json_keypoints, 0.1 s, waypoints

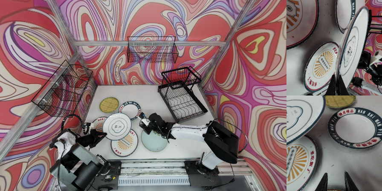R 258 73 81, 40 68 -61, 84 -55 -6, 31. L 170 314 123, 48 -65 -58, 35 -47 81, 5. Camera -51 62 794, 63 0 -77, -1 -100 0
{"right": {"points": [209.3, -9.3, 154.6, 236.1, 86.6, 83.0, 278.9, 58.7, 79.9]}, "left": {"points": [112.2, 392.2, 193.1, 174.4, 308.0, 133.1, 165.7, 319.6, 113.0]}}

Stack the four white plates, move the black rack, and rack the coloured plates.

{"right": {"points": [238.2, -21.6, 134.9, 253.1, 76.6, 62.9, 289.2, 44.0, 44.5]}, "left": {"points": [102.3, 376.5, 156.7, 137.8, 278.8, 96.0, 133.6, 289.5, 79.6]}}
